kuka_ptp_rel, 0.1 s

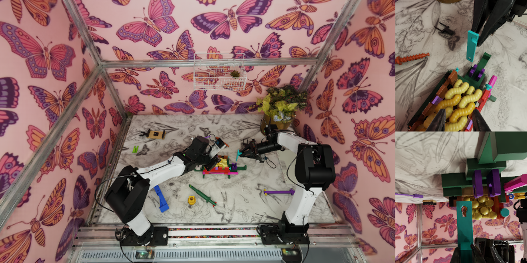R joints 0 112 75 -53 -57 92, 354 -163 105, 1 85 -53, -100 3 3, 9. L joints -41 95 60 -6 15 11, 313 -27 140, 38 -67 -63, -86 -51 1, 32. Camera -120 61 885, 63 1 -78, -1 -100 -2

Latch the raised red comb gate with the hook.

R: PTP_REL {A1 0.46, A2 -0.16, A3 -0.28, A4 0.97, A5 0.01, A6 1.00}
R: GRIP(0.0)
L: GRIP(31.3)
